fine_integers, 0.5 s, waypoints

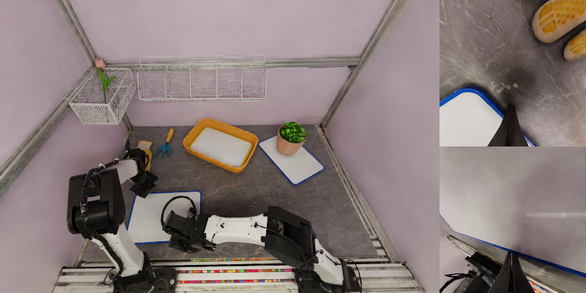R 117 214 13, -1 47 -88, -18 -87 -46, 0. L 339 372 14, 11 3 -99, 86 -51 8, 0. Camera -45 56 793, 63 -1 -77, -1 -100 0
11677,21426,1348,-26430,2382,736,0,33911,37180,1365,26965,15485,1720,0

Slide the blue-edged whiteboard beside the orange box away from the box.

11389,19204,6605,-26634,2357,526,1260,36296,36967,6055,26825,15359,1339,0
